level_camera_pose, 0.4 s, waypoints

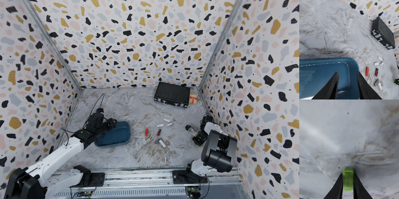R 345 865 318, 1 100 0, 75 0 66, 17. L -228 729 397, 31 65 70, 86 -50 9, 39. Camera 880, 1 78 63, 100 -1 0
R586716329501600500575500566017 L443682349531565570586450509039

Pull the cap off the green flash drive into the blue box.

R585714328499600498576502565000 L449681347539565566580441510038
